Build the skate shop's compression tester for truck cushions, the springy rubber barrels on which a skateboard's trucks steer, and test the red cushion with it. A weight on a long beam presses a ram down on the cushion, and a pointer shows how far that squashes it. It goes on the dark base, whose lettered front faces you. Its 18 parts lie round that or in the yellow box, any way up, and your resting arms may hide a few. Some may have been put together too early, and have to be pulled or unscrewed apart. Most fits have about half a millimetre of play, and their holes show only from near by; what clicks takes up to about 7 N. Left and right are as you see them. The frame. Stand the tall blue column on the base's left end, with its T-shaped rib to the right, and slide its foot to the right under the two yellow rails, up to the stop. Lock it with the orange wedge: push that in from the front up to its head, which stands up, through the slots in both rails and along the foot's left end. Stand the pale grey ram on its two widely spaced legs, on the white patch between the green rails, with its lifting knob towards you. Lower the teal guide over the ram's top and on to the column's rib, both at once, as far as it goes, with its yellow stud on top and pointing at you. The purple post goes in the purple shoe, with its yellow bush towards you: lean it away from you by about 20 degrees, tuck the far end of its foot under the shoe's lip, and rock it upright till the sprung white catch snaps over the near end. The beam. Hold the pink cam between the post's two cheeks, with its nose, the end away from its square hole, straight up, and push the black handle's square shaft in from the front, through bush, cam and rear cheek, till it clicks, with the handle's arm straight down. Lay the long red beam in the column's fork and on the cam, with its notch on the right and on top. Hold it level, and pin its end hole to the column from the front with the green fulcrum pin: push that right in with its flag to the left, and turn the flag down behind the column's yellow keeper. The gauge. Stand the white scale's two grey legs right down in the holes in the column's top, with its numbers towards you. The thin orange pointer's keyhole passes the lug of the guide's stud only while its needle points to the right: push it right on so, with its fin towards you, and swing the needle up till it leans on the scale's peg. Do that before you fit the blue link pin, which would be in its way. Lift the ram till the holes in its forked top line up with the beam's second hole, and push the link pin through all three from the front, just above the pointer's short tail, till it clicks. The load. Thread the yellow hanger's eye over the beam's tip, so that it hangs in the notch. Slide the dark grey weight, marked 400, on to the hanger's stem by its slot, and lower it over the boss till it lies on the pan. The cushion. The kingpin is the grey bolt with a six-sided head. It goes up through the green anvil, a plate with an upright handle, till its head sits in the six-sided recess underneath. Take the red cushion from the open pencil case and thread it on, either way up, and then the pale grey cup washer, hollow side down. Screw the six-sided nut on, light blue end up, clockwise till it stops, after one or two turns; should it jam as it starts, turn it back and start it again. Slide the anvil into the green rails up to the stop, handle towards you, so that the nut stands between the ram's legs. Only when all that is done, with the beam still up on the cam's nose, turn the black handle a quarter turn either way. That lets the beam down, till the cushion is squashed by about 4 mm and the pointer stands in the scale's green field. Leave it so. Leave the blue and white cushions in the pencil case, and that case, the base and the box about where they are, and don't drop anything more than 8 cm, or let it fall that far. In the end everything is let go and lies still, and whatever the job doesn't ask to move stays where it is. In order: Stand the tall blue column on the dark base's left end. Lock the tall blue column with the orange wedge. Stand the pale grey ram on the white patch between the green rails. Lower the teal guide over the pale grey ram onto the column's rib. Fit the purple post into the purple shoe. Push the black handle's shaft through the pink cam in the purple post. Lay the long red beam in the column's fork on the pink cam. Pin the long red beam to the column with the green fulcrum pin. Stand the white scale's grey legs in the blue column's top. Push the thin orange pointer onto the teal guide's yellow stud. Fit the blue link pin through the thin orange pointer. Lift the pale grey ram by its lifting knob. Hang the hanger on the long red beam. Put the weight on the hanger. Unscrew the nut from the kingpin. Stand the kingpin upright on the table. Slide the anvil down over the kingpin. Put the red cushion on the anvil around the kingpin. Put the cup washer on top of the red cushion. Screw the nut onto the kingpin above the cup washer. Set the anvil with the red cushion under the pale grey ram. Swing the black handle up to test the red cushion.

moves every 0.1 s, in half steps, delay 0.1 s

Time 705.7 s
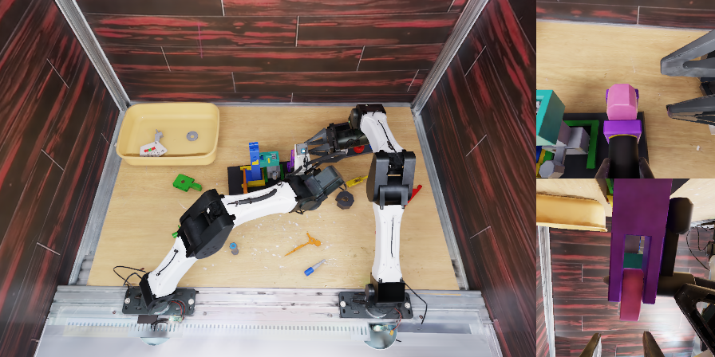C562 R526709387403522493508506401030 L520718376493551586600500509020

R498494486484500501500 L488492516504494499500
R498494486484500501500 L487492518504494499500
R499494484484500501500 L488492516504494499500
R499494484484500501500 L488490516504494499500
R499494484484500501500 L489492515504496499500
R499494484484500501500 L489492515504496499500
R499494484484500501500 L489492515504494499500
R499494484484500501500 L489492515504494499500
R498494486484500501500 L489492515504494499500
R499494484483500499500 L489492515504496499500
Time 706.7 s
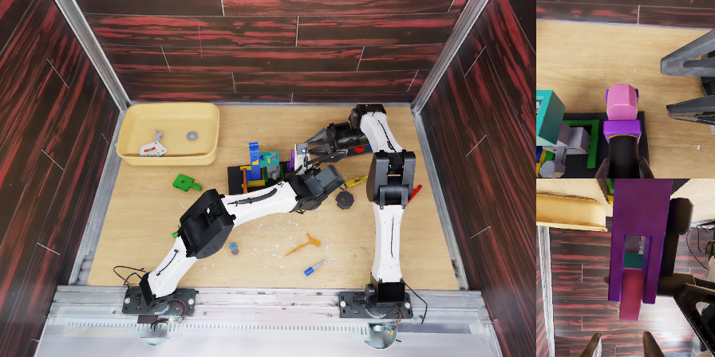C562 R526709387403522493508506401030 L520718376493551585600500509020

R499494484483500499500 L489492515504496499500
R499494484483500499500 L489492515504494499500
R499494484483500499500 L489492515506494497500
R499494484484500501500 L489492515506494497500
R498494486484500501500 L488492516504494499500
R499494487484500501500 L489492515504494499500
R499494487484500501500 L489492515506494497500
R499494487484500501500 L489492515506496497500
R499494487484500501500 L489492515506496497500
R499494487484500501500 L489492515506494497500
R501494486484500501500 L489492515506494497500
R501494486484500501500 L491494511503496497500
R501494486484500501500 L495496507501498499500
R499494487484500501500 L499498501
R499494487484500501500
R501496486483500499500 L499498501500498500515
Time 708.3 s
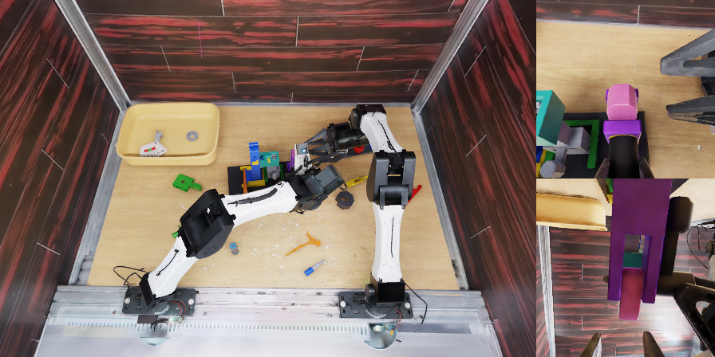C562 R526709387403521493508506401030 L520718376492552585600500508020

R501494486485500498500 L497498503500498500515
R501496486485500498500 L497498500500500500510
R501496486486500499500 L505500487
R501496486486500499500 L511500482
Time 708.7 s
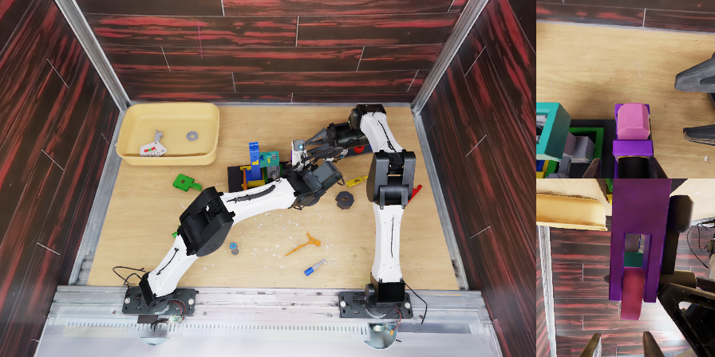C562 R526709387403521493508505400030 L518717379491551585599500511034

R501496486486500499500 L509500483
R501496486486500499500 L508500485
R501496486486500499500 L505500487
R501496486486500499500 L500500492
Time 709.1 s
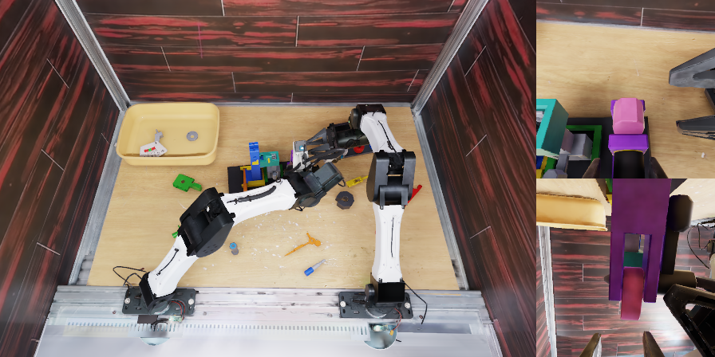C562 R526709387403521493508505400030 L520717378492551585600500510034

R501496486486500499500 L497500497
R499496487486500499500 L497496500
R499496487486500499500 L497494500
R499496487486498499500 L497494500
